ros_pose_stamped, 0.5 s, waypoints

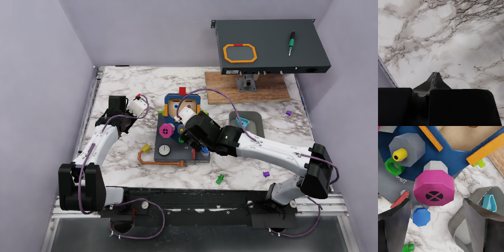R 245 -11 183, 68 30 -67, 66 -65 37, 75. L 333 313 112, 63 -3 -78, -52 -76 -39, 0. Camera -164 42 956, 49 -1 -87, -1 -100 1
right_pose: {position: {x: 0.2447, y: -0.0107, z: 0.1832}, orientation: {x: 0.813, y: 0.416, z: 0.407, w: 0.022}}
right_gripper: {position: 0.0750}
left_pose: {position: {x: 0.3327, y: 0.3133, z: 0.1123}, orientation: {x: -0.883, y: 0.333, z: -0.316, w: 0.101}}
left_gripper: {position: 0.0000}

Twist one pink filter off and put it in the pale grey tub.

right_pose: {position: {x: 0.2555, y: -0.0034, z: 0.1661}, orientation: {x: 0.814, y: 0.420, z: 0.400, w: 0.026}}
right_gripper: {position: 0.0761}
left_pose: {position: {x: 0.3329, y: 0.3133, z: 0.1121}, orientation: {x: -0.882, y: 0.334, z: -0.317, w: 0.100}}
